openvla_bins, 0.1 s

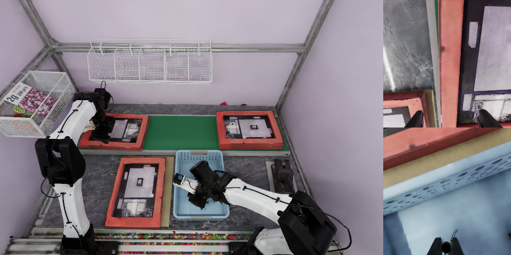R -4 273 820, -47 40 79, 35 -73 58, 7. L -382 40 920, -10 56 82, 5 -82 57, 56. Camera 873, 1 -63 -78

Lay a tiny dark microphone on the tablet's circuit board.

125 119 118 128 131 131 9 128 128 128 128 128 128 156
